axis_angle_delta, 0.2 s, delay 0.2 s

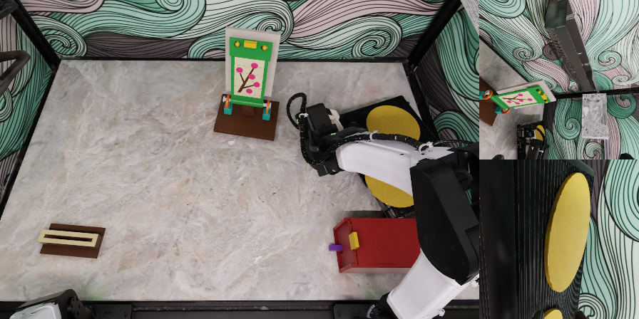R 386 -319 99, 45 -78 -43, 22 -37 90, 19. L 321 270 453, 82 -51 -26, 8 -35 93, 73. Camera 11 -5 708, 47 -1 -88, 0 -100 1

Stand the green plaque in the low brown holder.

right position: -7.1 2.0 1.4; rotation: 0.46 0.20 -0.87 5.1; gripper: 2.0
left rotation: 0.02 0.26 0.97 0.1; gripper: 7.4
